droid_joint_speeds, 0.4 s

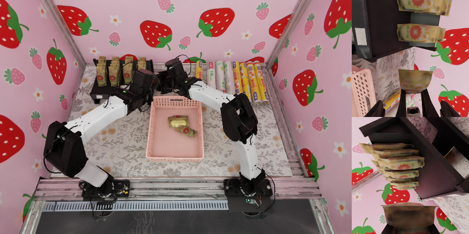R joints 39 123 99 -7 -12 109, 463 104 181, 54 69 -49, -63 -6 -78, 32. L joints -33 88 70 -21 -27 -112, 405 135 215, 82 1 -57, 57 3 82, 63. Camera -167 -3 889, 51 1 -86, -1 -100 -1

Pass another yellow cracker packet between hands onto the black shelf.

[0.00, 0.01, 0.01, 0.00, 0.00, 0.00, 0.68, 0.11, 0.18, 0.06, 0.19, 0.17, 0.15, 0.32]
